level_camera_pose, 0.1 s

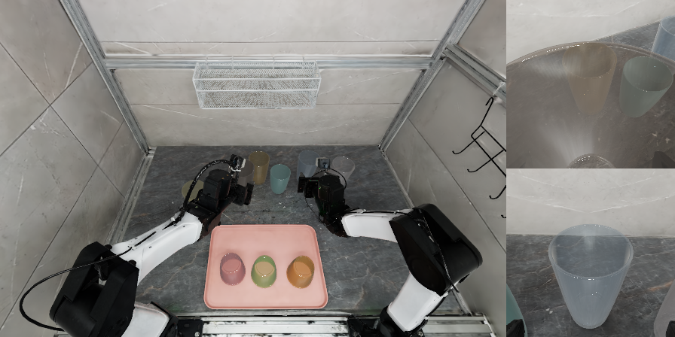R 227 660 518, -1 30 95, 100 -1 1, 92. L -40 607 453, 36 46 81, 91 1 -41, 77. Camera 800, 0 77 64, 100 0 0
R557665379499530595600499501092 L490652363536546581591501459077

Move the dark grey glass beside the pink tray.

L496651364537539584591500459035
